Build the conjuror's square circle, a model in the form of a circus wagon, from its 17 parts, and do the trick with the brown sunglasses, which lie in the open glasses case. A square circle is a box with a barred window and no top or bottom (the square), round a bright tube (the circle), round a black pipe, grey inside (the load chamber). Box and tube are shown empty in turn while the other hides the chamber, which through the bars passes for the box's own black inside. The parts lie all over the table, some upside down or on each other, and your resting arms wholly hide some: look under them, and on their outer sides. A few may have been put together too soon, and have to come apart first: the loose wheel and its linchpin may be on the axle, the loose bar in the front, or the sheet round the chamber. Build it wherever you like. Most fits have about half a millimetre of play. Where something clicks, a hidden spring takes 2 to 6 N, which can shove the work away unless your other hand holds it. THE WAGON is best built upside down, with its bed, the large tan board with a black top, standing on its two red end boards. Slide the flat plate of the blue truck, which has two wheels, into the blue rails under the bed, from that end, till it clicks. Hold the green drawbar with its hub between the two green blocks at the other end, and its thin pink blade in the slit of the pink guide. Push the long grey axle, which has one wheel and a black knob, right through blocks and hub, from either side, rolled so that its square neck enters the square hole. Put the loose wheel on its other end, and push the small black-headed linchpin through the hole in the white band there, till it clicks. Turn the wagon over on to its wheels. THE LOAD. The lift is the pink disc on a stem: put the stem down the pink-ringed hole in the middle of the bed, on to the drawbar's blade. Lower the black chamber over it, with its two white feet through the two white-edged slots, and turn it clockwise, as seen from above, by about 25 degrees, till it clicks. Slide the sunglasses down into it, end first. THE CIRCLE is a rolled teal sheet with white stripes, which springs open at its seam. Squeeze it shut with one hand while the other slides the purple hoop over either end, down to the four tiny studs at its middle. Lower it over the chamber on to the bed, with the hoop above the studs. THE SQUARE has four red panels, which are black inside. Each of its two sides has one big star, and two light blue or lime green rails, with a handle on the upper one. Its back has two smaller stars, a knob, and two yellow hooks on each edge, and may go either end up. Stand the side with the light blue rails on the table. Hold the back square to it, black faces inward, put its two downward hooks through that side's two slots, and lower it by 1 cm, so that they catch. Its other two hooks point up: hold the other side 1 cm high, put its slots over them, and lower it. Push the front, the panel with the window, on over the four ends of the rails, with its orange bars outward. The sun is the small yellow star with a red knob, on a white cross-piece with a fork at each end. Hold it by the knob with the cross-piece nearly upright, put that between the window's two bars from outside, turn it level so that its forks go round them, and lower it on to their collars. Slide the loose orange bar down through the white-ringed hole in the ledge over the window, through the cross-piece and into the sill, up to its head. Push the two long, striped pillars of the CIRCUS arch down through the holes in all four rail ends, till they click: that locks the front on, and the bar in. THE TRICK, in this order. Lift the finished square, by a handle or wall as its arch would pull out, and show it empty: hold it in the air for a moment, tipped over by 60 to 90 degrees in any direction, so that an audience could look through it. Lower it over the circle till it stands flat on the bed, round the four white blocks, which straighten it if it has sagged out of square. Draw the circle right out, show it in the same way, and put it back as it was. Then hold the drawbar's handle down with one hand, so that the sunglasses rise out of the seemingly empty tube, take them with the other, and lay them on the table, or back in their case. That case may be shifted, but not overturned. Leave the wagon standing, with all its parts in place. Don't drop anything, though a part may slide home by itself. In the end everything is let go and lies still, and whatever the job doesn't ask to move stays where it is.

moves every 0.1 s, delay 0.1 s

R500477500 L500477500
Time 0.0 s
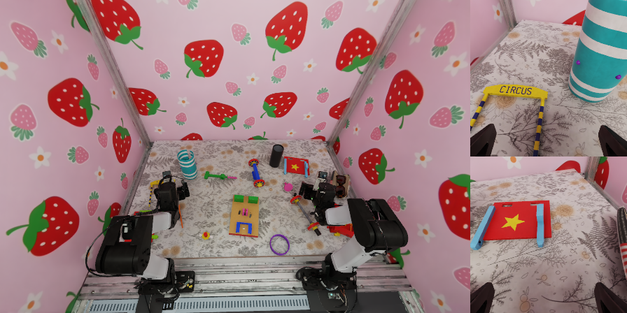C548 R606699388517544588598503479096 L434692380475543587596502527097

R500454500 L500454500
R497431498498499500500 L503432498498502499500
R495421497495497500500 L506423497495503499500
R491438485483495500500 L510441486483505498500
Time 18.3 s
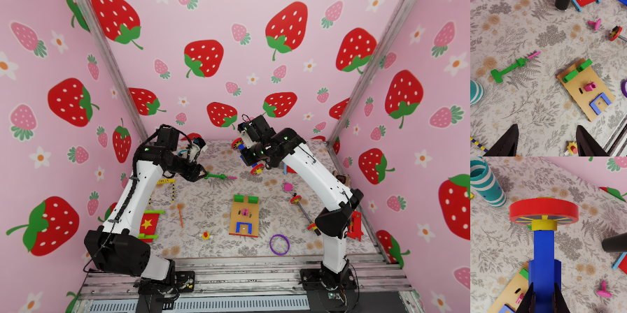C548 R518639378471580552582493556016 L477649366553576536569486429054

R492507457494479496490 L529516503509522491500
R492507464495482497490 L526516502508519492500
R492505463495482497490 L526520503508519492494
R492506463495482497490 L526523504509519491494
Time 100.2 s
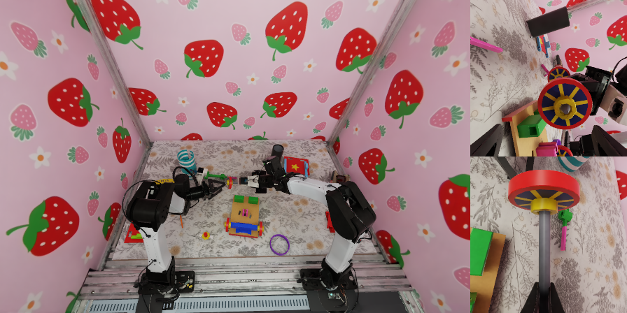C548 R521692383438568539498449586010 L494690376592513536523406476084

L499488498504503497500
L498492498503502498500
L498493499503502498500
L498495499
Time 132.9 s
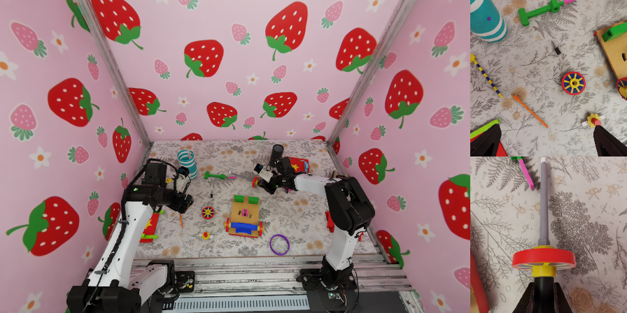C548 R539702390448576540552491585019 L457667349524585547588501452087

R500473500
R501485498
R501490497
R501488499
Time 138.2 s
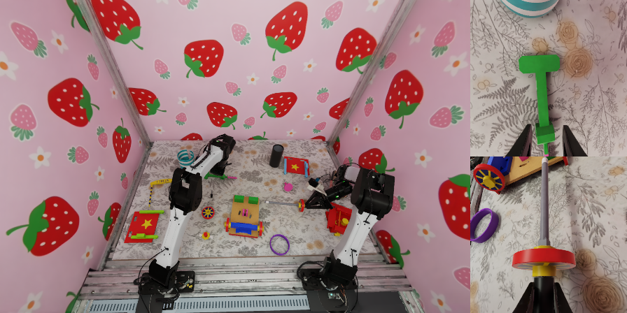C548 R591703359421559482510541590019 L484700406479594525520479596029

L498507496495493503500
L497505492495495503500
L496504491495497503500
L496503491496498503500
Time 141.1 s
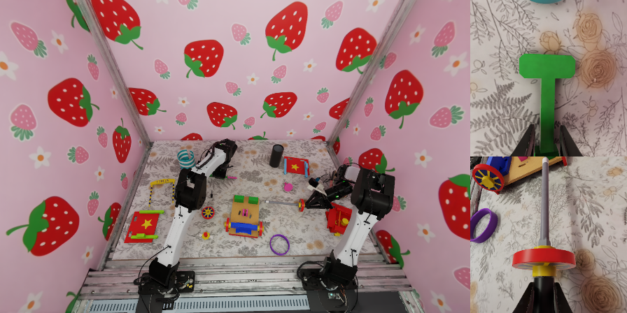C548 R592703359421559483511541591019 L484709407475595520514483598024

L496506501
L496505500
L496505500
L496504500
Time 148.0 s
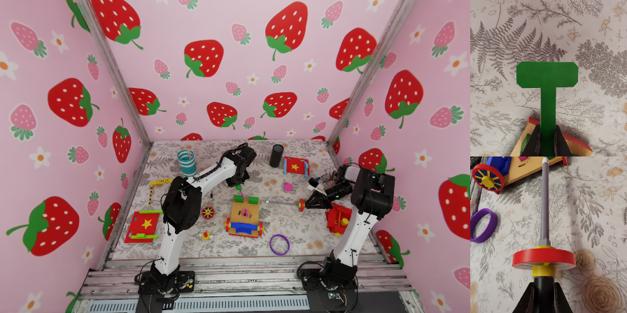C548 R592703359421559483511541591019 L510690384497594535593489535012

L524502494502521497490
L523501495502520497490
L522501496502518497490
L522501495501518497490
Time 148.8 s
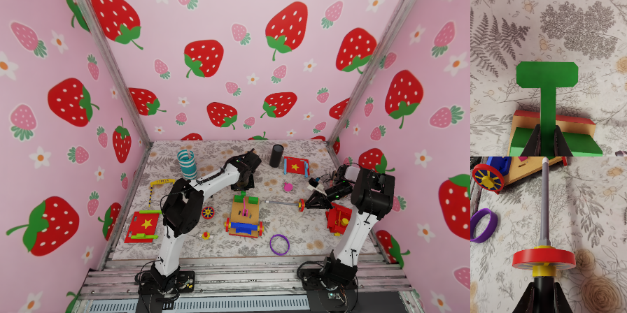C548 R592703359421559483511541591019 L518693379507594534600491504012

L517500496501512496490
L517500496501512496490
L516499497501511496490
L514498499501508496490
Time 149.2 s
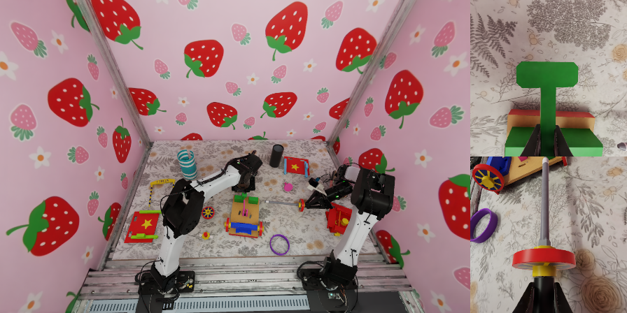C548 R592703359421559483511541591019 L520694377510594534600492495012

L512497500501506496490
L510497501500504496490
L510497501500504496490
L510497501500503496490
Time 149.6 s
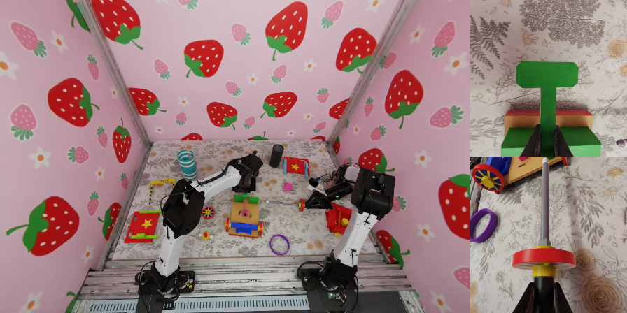C548 R592703359421559483511541591019 L521694377511594534599491492012

L509497501500503496490
L508497501501502497490
L507497502501502497490
L505498502
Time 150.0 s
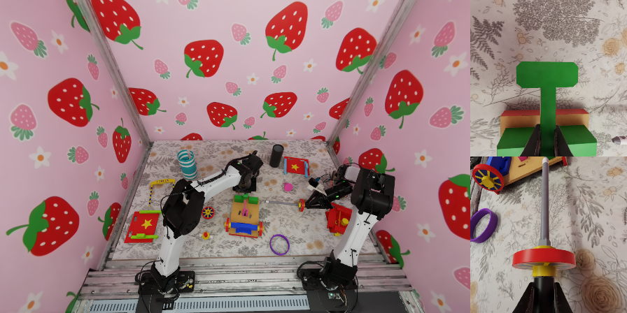C548 R592703359421559483511541591019 L522694376514593533599489490012

L503498501
L501499501
hold
hold
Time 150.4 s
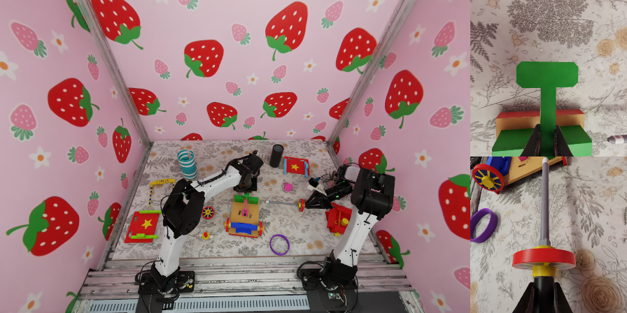C548 R592703359421559483511541591019 L523694377515593533599488489012

hold
L500502501
L499505501500500499490
L499507501
L499507500
L497506499
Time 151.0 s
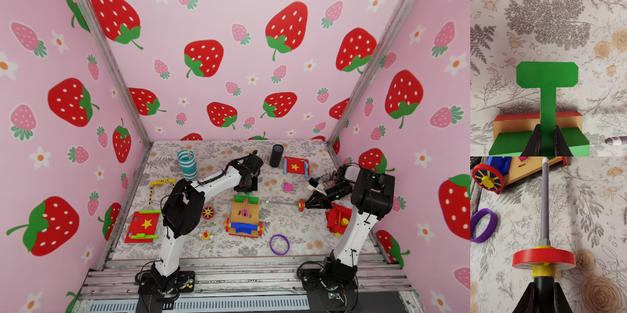C548 R592703359421559483511541591019 L524694377517593534598487489012

L497505499
L496505499
L496506499
L497505498
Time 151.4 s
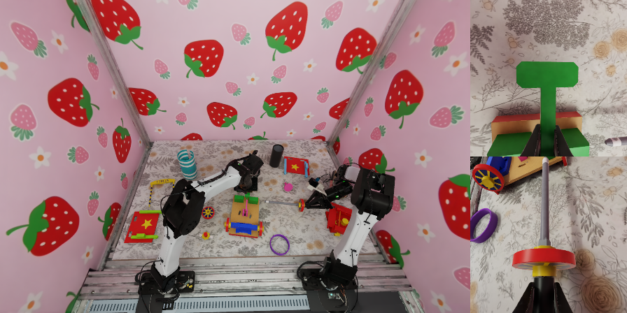C548 R592703359421559483511541591019 L524694377517593534598486488012

L498503499
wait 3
L499501500
L498501501500499499490
hold
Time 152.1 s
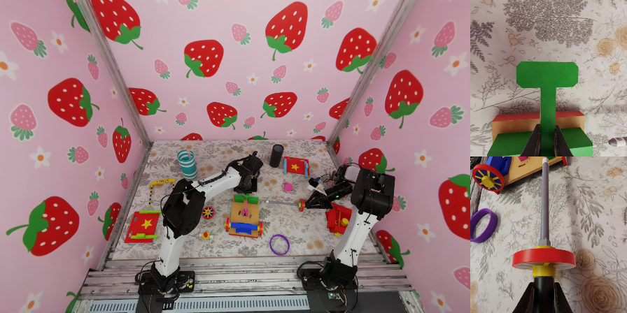C548 R592703359421559483511541591019 L524696377516593533598487488012

hold
L499497502
L499497502
L499497502
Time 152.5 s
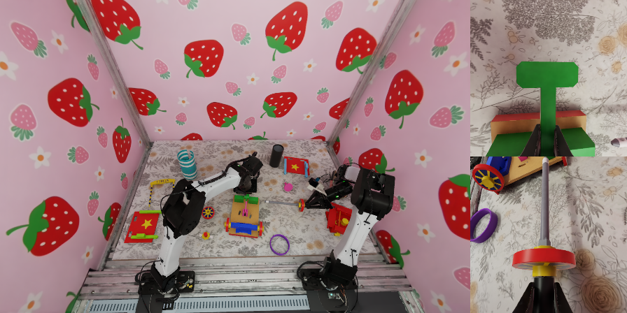C548 R592703359421559483511541591019 L524696376517593533598486488012

L499498501
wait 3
L500503500
L500506501
L500507501
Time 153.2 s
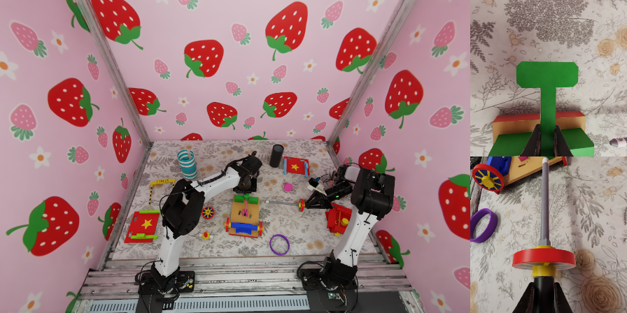C548 R592703359421559483511541591019 L523696377517593534598486489012

L500509500
L501510500
L501511500
L501508500
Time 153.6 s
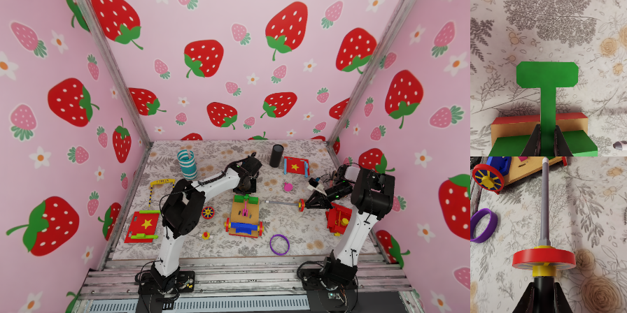C548 R592703359421559483511541591019 L523697377517592534598486489012

L500507500
L500506500
L500506500
L500506500
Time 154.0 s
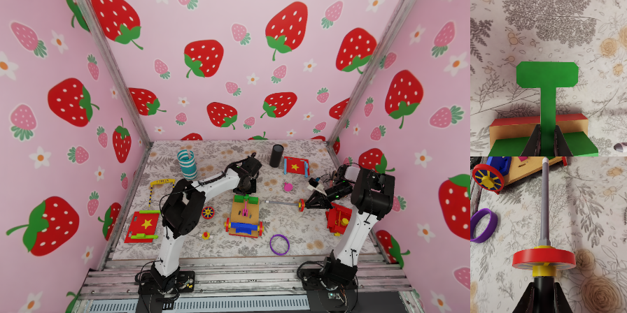C548 R592703359421559483511541591019 L523698377518592534598485489012

L500506499
L500506499
L500506499
L500505499
L500505499
L500505499
L500504499
L500504500
L500504500
L500504500
L500502500
hold
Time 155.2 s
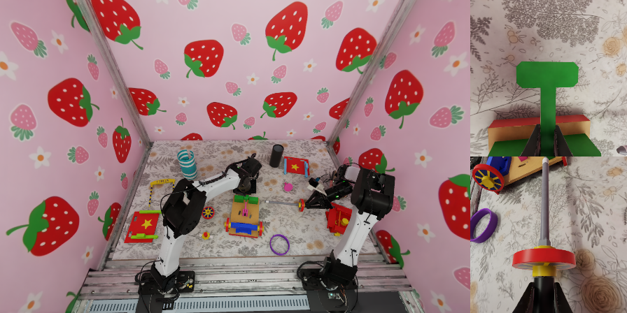C548 R592703359421559483511541591019 L523699377517593534598486489012

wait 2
L500502500
L500505500
L500506500
L500508500
L501510499
L501508499499500500490
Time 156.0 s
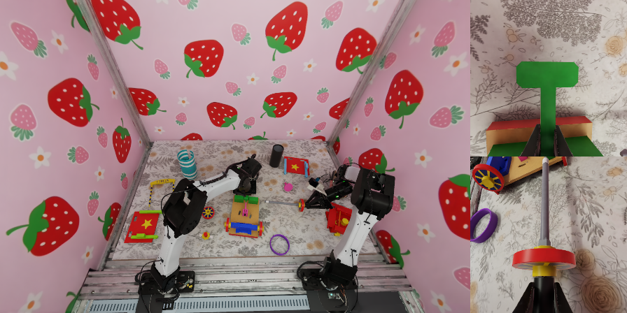C548 R592703359421559483511541591019 L523700377517593533598486489012

L500505500
L500503500
hold
hold
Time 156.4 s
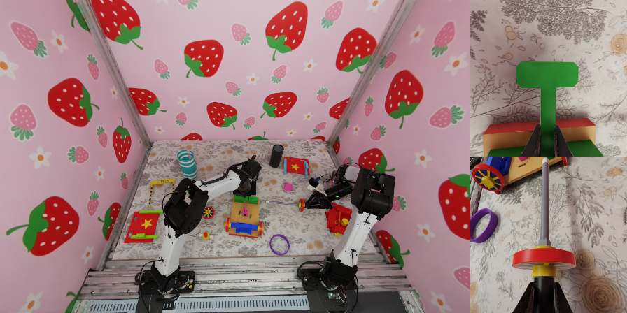C548 R592703359421559483511541591019 L523702377517593533598486489012

hold
R498484500503500500490
R496468500506500500490
R492468501505500501490
R489476501503500502490
R489495502499500502490
R490507502497500502490
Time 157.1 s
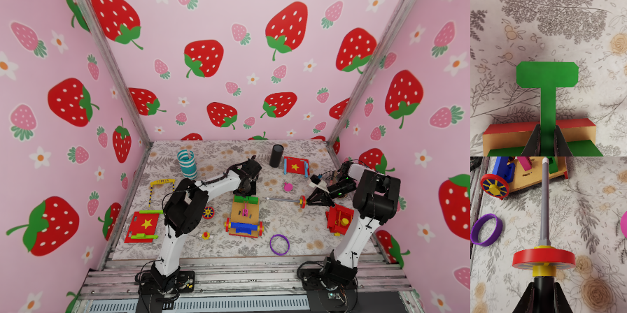C548 R591696359422561486511535593019 L523702377517593533598486489012

R493512502497501502490
R495515503497501502490
R495517502496501502490
R495517502496501502490
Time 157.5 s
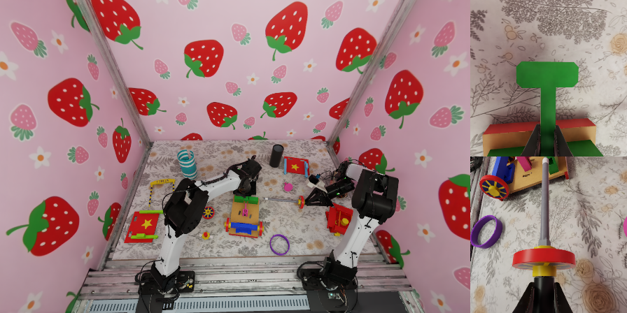C548 R590697359422561486511537592019 L523702377517593533598486489012

R494516502497500502490
R494516502497500502490
R495515501497500502490
R495512501497500502490
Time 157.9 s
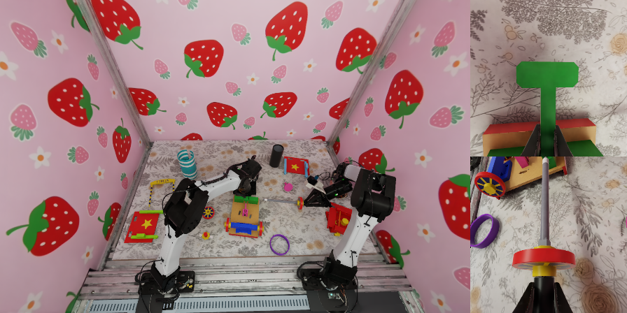C548 R589700360422560485512539592019 L523702377517593533598486489012

R495509501
R495508501
R496507501
R496507501
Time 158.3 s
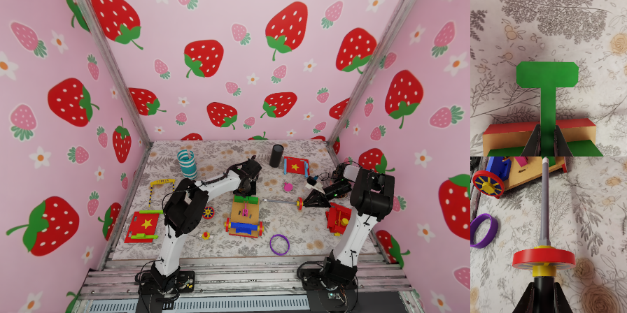C548 R589701360422560484512540591019 L523702377517593533598486489012

R496506500
R497503501
hold
hold
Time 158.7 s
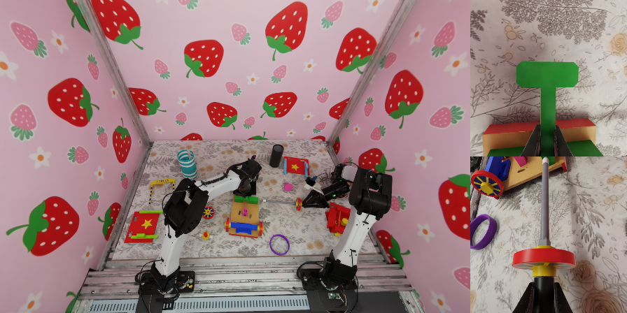C548 R588702360421559483511541591019 L523702377517593533598486489012

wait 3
R498500499
R495500500
R492500500
R491500501
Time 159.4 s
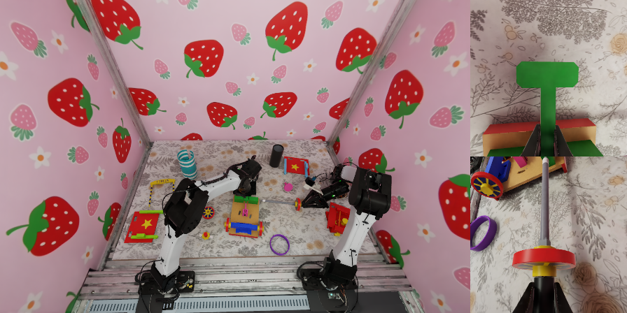C548 R587703360421558483511541590019 L523702377517593533598486489012

R494499501
R498498502
R500497502
R501497502
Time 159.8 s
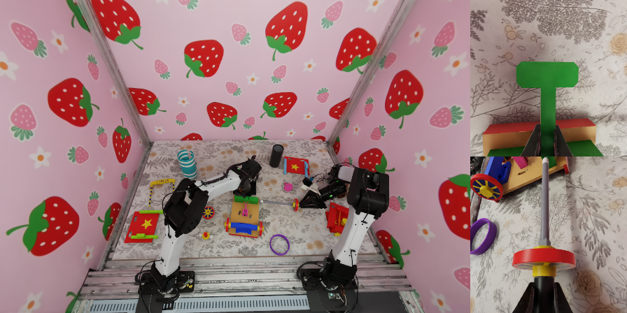C548 R585703360420558482510542590019 L523702377517593533598486489012

R501497502
R501497502
R501497501
R501497501
R501497501
R501497501
R501497501
R501497501
R500498501
hold
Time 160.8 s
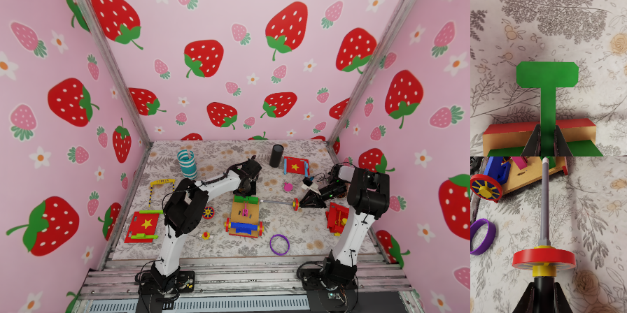C548 R585703360421558483511541590019 L523702377517593533598486489012

hold
hold
R500499500500500501490
R499499501
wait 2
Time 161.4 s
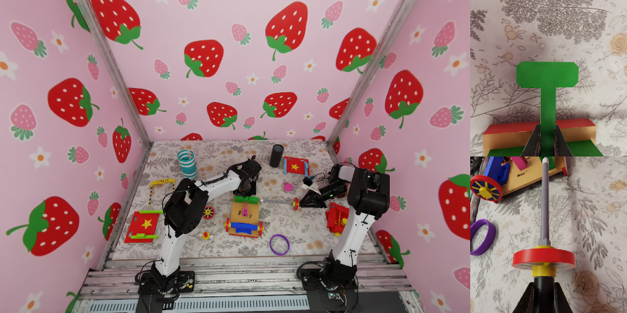C548 R585703360420558483511541590019 L523702377517593533598486489012

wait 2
R497500500
R494500500
R492500501
R490500501500499500490
R492501501
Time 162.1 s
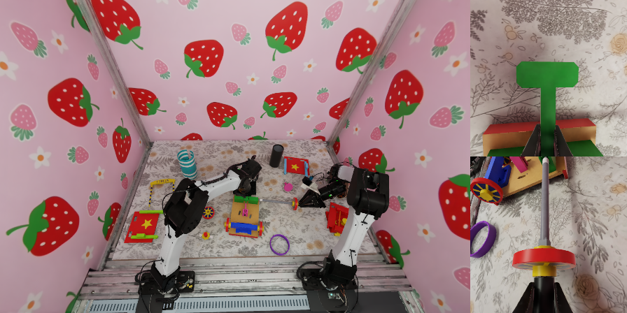C548 R584702360420558483510541590019 L523702377517593533598486489012

R495501501
R498501500
hold
hold
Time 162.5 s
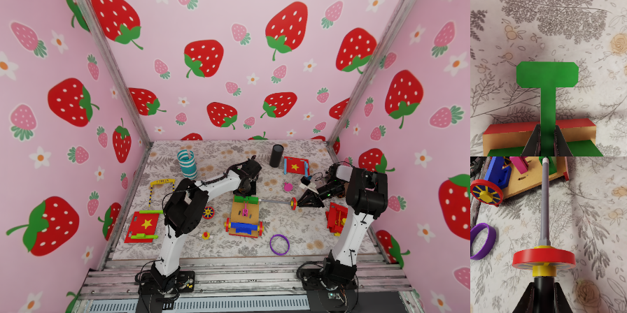C548 R583702361420558482510541590019 L523702377517593533598486489012

hold
hold
hold
hold
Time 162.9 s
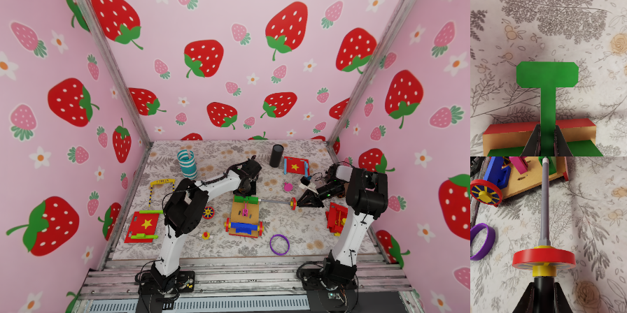C548 R582703361420558483510541591019 L523702377517593533598486489012

hold
R499499500 L502499500
R498498500 L505498499500501498490
R493498501 L504498499
R488499501 L503498500
R485499502 L503498500
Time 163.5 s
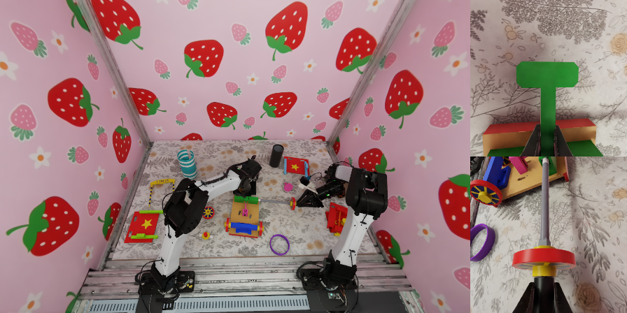C548 R581702361421558483510541591019 L523702377517593533598486489012

R484499502 L503498500
R484500502 L503499500
R484500502 L503498500
R484500502 L503498500
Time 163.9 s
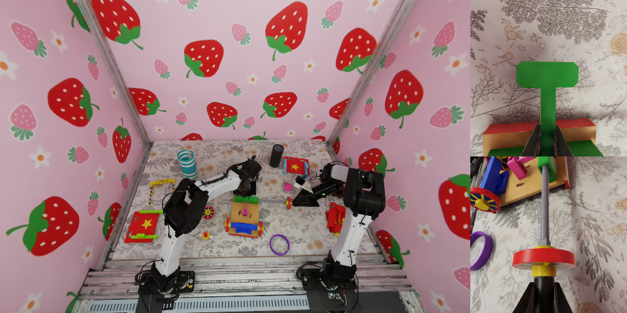C548 R576702361421558483510541591019 L523702377517593533598486489012

R484500502 L503499500
R487500500500501502490 L503499500
R490501498500502502490 L503499500
R492500498 L503499500
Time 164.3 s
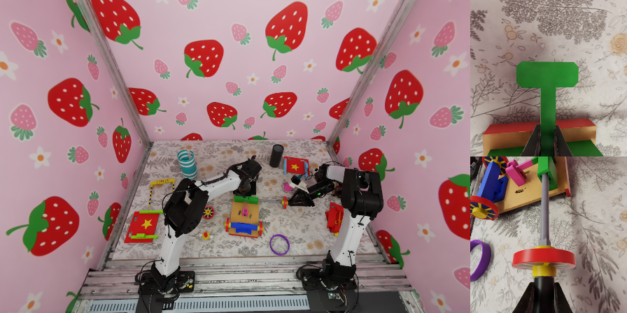C548 R572703362420558483510541591019 L523702377517593533598486489012

R492497499500501500490 L503499500
R492496502500499499490 L503499500
R490495504 L503499501
R489497505499498500490 L503499500
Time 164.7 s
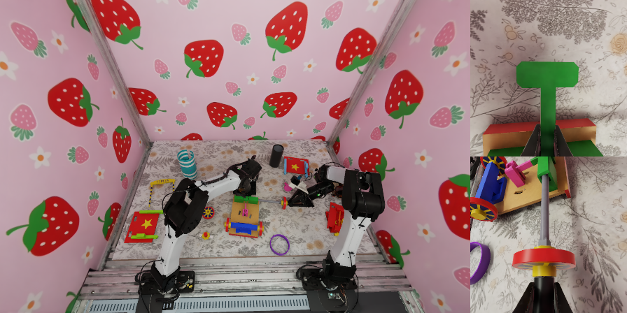C548 R571702361421559484512540591019 L523702377517593533598486489012

R488498507499497501490 L503499500
R488500507500497502490 L503499500
R487502506499497503490 L503499500
R485505503499499505490 L504499499
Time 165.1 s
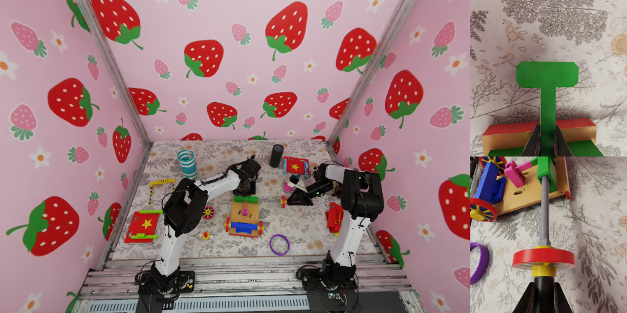C548 R570701362422560484511539592019 L523702377517593532598485490012

R484506501498500505490 L504498499
R483506500499501505490 L504498499
R481505498499501505490 L504498499
R480502500499501503490 L505498499
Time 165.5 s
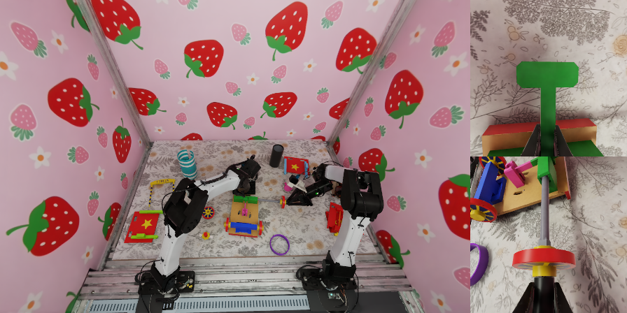C548 R570702362421560484511539591019 L523702377517593533598486490012

R479499502 L505498500
R478500503 L505498499
R478500505498498503490 L506498499
R481501504499499503490 L505498500500500499490
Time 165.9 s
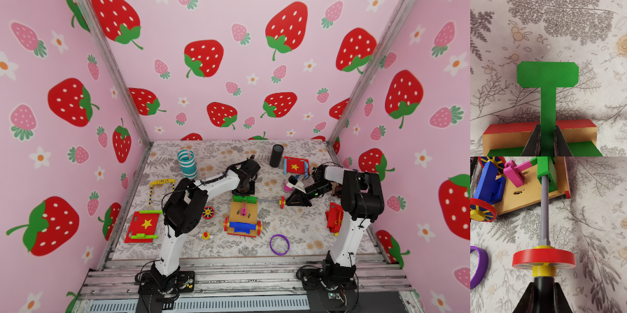C548 R569702362422560485512539591019 L522702377515593533599487490012

R484502505 L503499501
R484502504 L503499501500499499490
R484502504 L504499501
R484502504 L504499501
R484502504 L504499501
R484502504 L504499501
R484502504 L504499501
R484502504 L504499501
R484502504 L504498501
R484502504 L504499501
R484502504 L504499501
R484502505 L504499500
R484502505 L504499500
R484502504 L504499501
R484502504 L504498501
R491500502500499502490 L507498499500500498490
R497498500 L511497497500501497490
R497501502500499503490 L511497498500501497490
R498505504500498505490 L511497498500501497490
R498508506500497507490 L510497498500501497490
R498511507499496508490 L510497498500501497490
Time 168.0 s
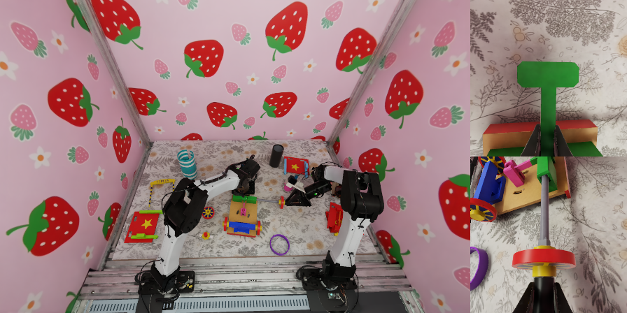C548 R569702362421560484512540591019 L521702377515593533599488490012

R496508503499497507490 L510497498500501497490
R494505500500499504490 L510497498500501497490
R493502500501500502490 L510497498500501497490
R492499499501500501490 L510497498500501497490
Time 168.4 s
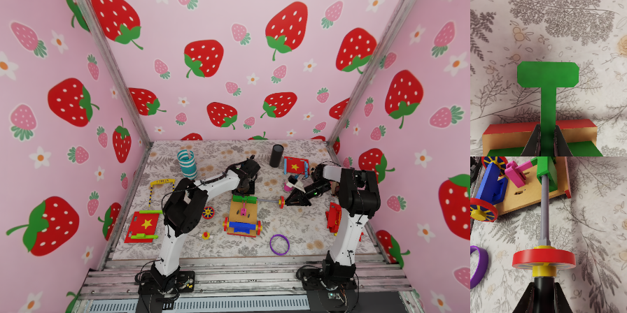C548 R569703363420558482510541590019 L521702377515593533599488490012

R492498502501499500490 L510497498500501497490
R491497504500497500490 L510497498500501497490
R491498507500496500490 L509497498500501497490
R490499509501495501490 L509497498500501497490
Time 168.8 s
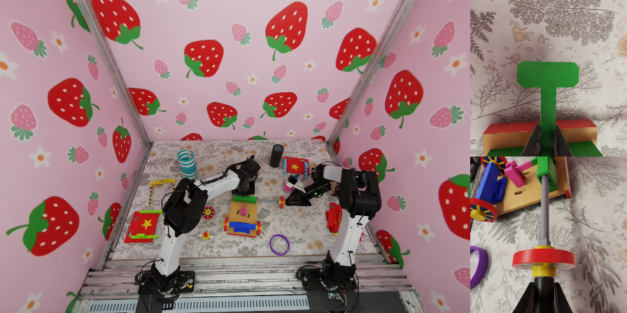C548 R569703363421559482510541591019 L522702377515593533599488490012

R490503508500496504490 L509497498
R490507507500496506490 L509497498
R489509504500498507490 L509497498500502497490
R489510502501500507490 L509497498500502497490
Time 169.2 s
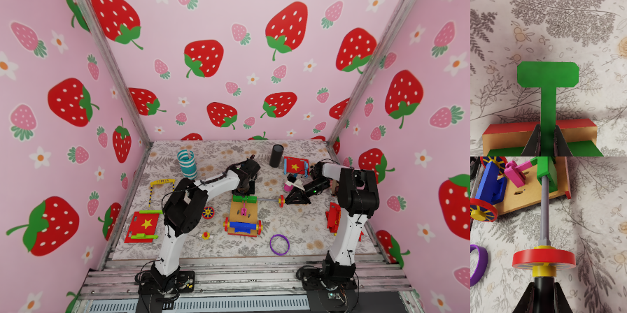C548 R569702364422559480508541591019 L521702378515593533599487491012

R487509499501501506490 L509497498500502497490
R486508497501502506490 L509497498500502497490
R485504497501502503490 L509497498500502497490
R485501497499501502490 L509498498500502497490
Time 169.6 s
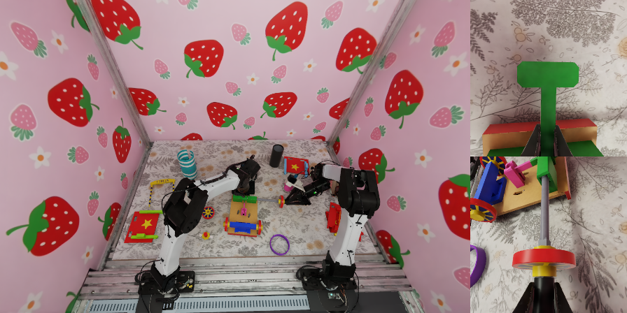C548 R568703363421559482509540591019 L521702378515593533599487491012

R485500498 L509498498500502497490
R484499499498500501490 L509497498500502497490
R484498500 L509497498500502497490
R486499500 L506498499500501498490
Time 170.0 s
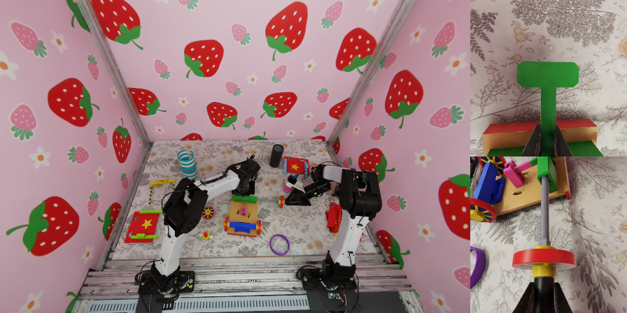C548 R568703363421559484511539592019 L521702378515593533599488491012

R488501500497500501490 L504499500
R488502500497500501490 L504499500
R488502500497500501490 L504499500
R488502500497500501490 L504499500
R488502500 L504499500
R488502501 L504499500
R488502501 L504499500
R488502500 L504499500
R488502501 L504499500
R488502501 L504499500
R488502501 L504499500
R488502501 L504499500
R488502501 L504499500
R488502501 L504499500
R488502501 L504499500
R492500500499500501490 L507498499
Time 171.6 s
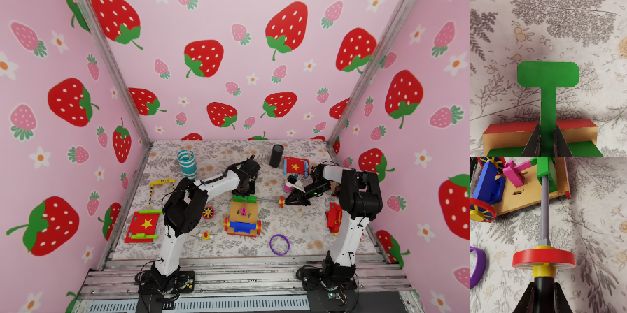C548 R568702363422560484511539592019 L521702378515593533599488491012

R496498500500499501490 L509497498500502497490
R497501502500498503490 L509497498500502497490
R497504504499498504490 L509497498500502497490
R497506506498496506490 L509498498500502497490
R498509508498496507490 L507498499
R495507505499498506490 L505498500
R493504500501500504490 L505498500
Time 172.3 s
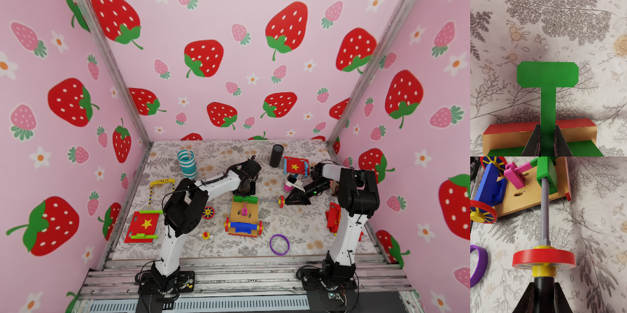C548 R569703363421558480508542590019 L522702377515593533599487490012

R492501500502500502490 L505498500
R492499500501500501490 L505498500
R491497503500499500490 L505498500
R491496505500497500490 L504498500
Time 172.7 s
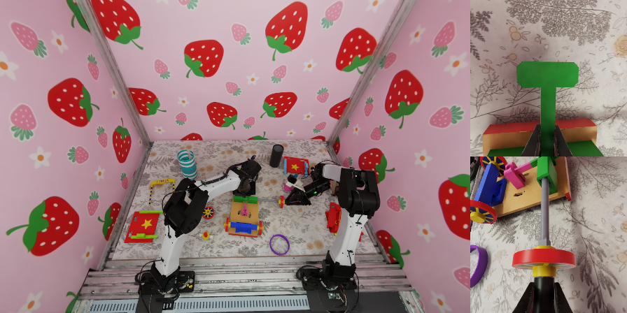C548 R569703363421559481509541591019 L523702377515593533599487490012

R490497508501496500490 L504498500
R492499510501495501490 L504498500
R491503510501495504490 L504498500
R491507508501496506490 L504498499
